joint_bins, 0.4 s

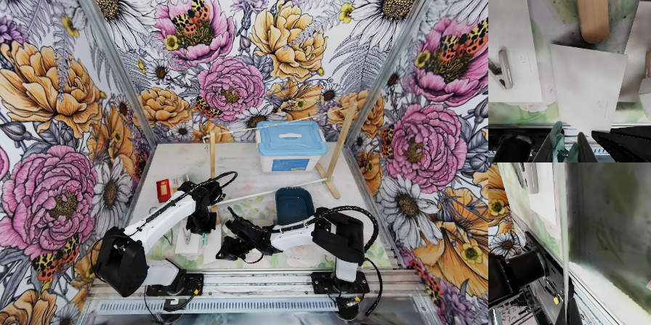R joints 70 107 50 17 -25 77, 86 148 49, -16 80 -58, 2 -59 -81, 1. L joints -30 76 57 -75 4 -31, 156 200 106, -11 -1 -99, -1 -100 1, 21. Camera -156 55 882, 65 -1 -76, -1 -100 0

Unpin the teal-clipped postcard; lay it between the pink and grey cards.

129 129 128 129 129 129 0 128 129 128 128 128 128 28
